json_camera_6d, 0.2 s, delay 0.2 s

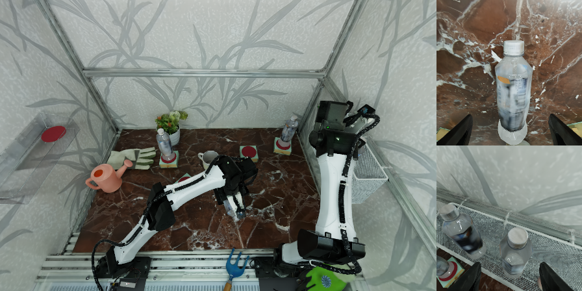R 431 -21 637, 82 0 57, 41 70 -59, 63. L 58 225 835, 8 60 79, -94 30 -13, 84. Camera 896, 1 -63 -77
{"right": {"position": [0.431, -0.021, 0.637], "rotation": [0.400, -0.714, -0.574, 0.408, 0.700, -0.586], "gripper": 0.063}, "left": {"position": [0.058, 0.225, 0.835], "rotation": [0.322, 0.736, -0.595, -0.943, 0.304, -0.134], "gripper": 0.084}}

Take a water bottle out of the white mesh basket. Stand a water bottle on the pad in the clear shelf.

{"right": {"position": [0.438, -0.020, 0.638], "rotation": [0.397, -0.713, -0.578, 0.407, 0.701, -0.585], "gripper": 0.062}, "left": {"position": [0.059, 0.228, 0.841], "rotation": [0.321, 0.739, -0.592, -0.943, 0.309, -0.125], "gripper": 0.084}}
